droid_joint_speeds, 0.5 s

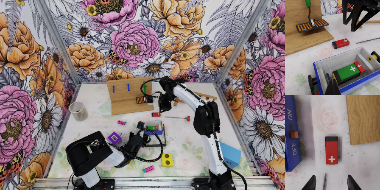R joints 24 135 122 -70 -14 -65, 429 -61 82, 3 27 -96, 100 0 3, 43. L joints -55 96 20 54 -31 -12, 281 56 79, 88 -34 -32, -36 -93 0, 0. Camera -134 67 880, 65 -1 -76, -1 -100 0

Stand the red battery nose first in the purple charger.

[0.00, -0.01, -0.02, 0.00, 0.00, -0.01, 0.52, 0.00, 0.00, -0.01, 0.01, 0.00, 0.00, 1.00]
